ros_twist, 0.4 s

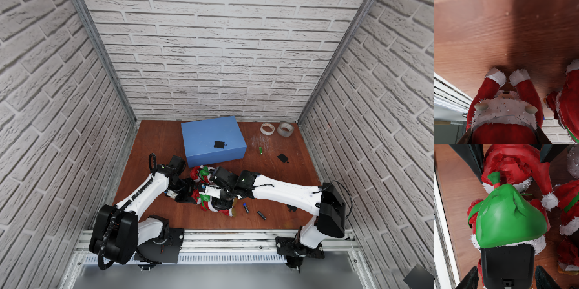R 148 67 126, 9 35 -93, 99 -9 7, 55. L 160 171 92, -2 -56 -83, 100 -5 0, 48. Camera -135 83 886, 61 1 -79, 7 -100 4

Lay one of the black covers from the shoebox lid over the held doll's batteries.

right_twist: {linear: {x: 0.002, y: 0.004, z: -0.016}, angular: {x: -0.01, y: 0.01, z: 0.00}}
right_gripper: {position: 0.041}
left_twist: {linear: {x: 0.000, y: 0.000, z: 0.000}, angular: {x: 0.00, y: 0.00, z: 0.00}}
left_gripper: {position: 0.043}
